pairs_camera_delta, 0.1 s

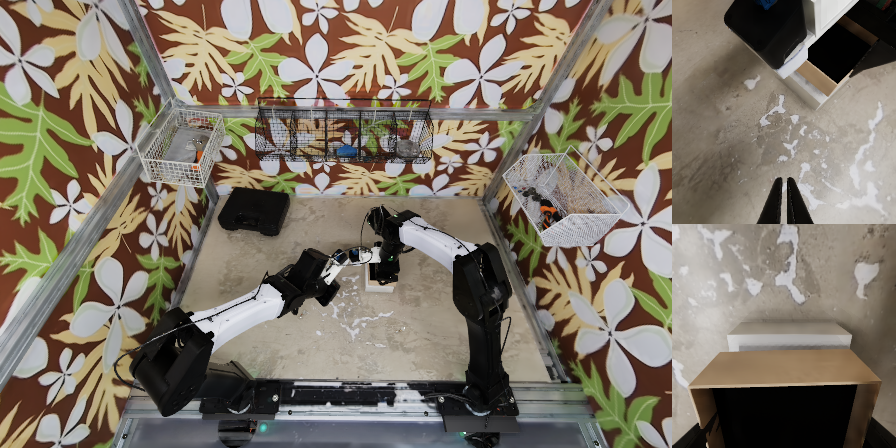R 147 150 926, -9 63 77, 4 -77 63, 87. L -6 174 848, 48 11 87, 68 57 -45, 6. Camera 885, 0 -63 -78

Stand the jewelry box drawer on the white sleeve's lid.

R: position x=-7 y=-3 z=+2 rotation rx=+0.3 ry=+0.3 rz=+0.5 grip=-3 | L: position x=+0 y=+0 z=+0 rotation rx=+0.0 ry=-0.1 rz=+0.0 grip=-1
